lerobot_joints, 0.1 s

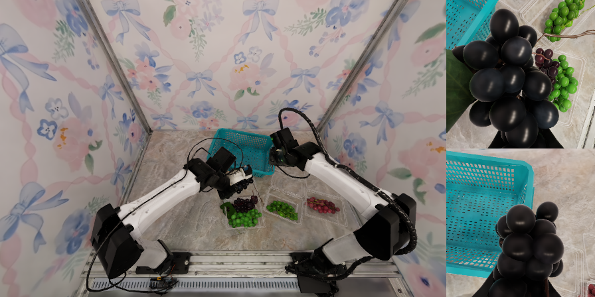R joints 27 92 81 -48 19 29, 382 -174 195, 57 -8 -82, -14 -99 1, 32. L joints -42 86 74 -51 12 25, 241 32 179, 17 -46 -87, -94 -33 -1, 24. Camera -49 74 797, 63 0 -78, 0 -100 0
{"right_j1.pos": 27.0, "right_j2.pos": 92.2, "right_j3.pos": 81.0, "right_j4.pos": -48.4, "right_j5.pos": 19.3, "right_j6.pos": 29.3, "right_grip.pos": 34, "left_j1.pos": -42.4, "left_j2.pos": 85.6, "left_j3.pos": 73.8, "left_j4.pos": -50.7, "left_j5.pos": 12.3, "left_j6.pos": 24.7, "left_grip.pos": 26}

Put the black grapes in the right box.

{"right_j1.pos": 26.8, "right_j2.pos": 90.5, "right_j3.pos": 78.2, "right_j4.pos": -55.6, "right_j5.pos": 27.0, "right_j6.pos": 44.3, "right_grip.pos": 26, "left_j1.pos": -42.4, "left_j2.pos": 85.6, "left_j3.pos": 73.8, "left_j4.pos": -50.7, "left_j5.pos": 12.3, "left_j6.pos": 24.7, "left_grip.pos": 19}
